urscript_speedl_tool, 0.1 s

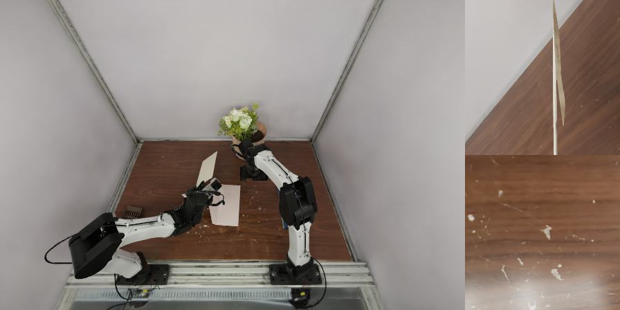R 101 793 495, 10 98 15, 99 -10 -4, 79. L -139 737 437, 5 28 96, 64 73 -24, 1. Camera 903, 0 77 63, 100 1 0

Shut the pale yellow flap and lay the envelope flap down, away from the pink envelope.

speedl(in_tool([0.001, 0.000, 0.006, 0.00, 0.00, 0.00]), a=5) # right
rq_move(31) # right
speedl(in_tool([-0.015, -0.011, 0.098, -0.03, -0.02, 0.48]), a=5) # left
rq_move(255) # left
